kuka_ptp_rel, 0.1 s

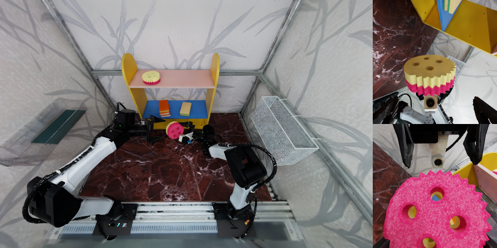R joints 23 105 50 59 -48 -53, 381 -10 222, 33 94 4, 51 -22 83, 84. L joints -18 82 69 -21 43 -89, 347 73 275, 36 -84 -41, 52 -19 83, 95. Camera -50 -59 799, 64 0 -77, 0 -100 0

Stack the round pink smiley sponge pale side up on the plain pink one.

R: PTP_REL {A1 0.00, A2 0.16, A3 0.11, A4 0.14, A5 0.00, A6 0.02}
R: GRIP(63.8)
L: PTP_REL {A1 0.03, A2 0.07, A3 -0.20, A4 0.21, A5 0.09, A6 -0.01}
L: GRIP(96.2)
